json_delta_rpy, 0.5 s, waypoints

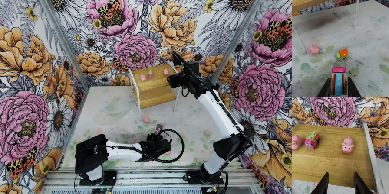R 454 -119 379, 80 35 -50, 40 -92 0, 44. L 222 -39 117, 82 -24 -52, -31 -95 -6, 24. Camera -126 42 893, 64 -1 -77, -1 -100 1

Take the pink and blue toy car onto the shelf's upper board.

{"right": {"position": {"x": -93.2, "y": -8.0, "z": -18.5}, "rotation": {"roll": 0.1, "pitch": -0.3, "yaw": 17.6}}, "left": {"position": {"x": -12.9, "y": -9.1, "z": 61.3}, "rotation": {"roll": -3.4, "pitch": -1.2, "yaw": -18.1}, "grip": 0.22}}
